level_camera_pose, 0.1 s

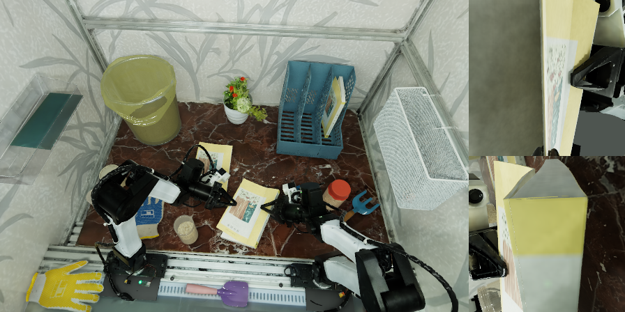R 109 868 335, -81 50 31, 44 86 -25, 17. L -4 863 353, 93 26 -27, 28 -96 3, 2. Camera 938, 0 84 54, 100 0 0
R527717334419550531544586475017 L499716338593526473528404503002

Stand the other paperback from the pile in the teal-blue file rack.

R528717336421551535544586474000 L500717339592528474529404499000
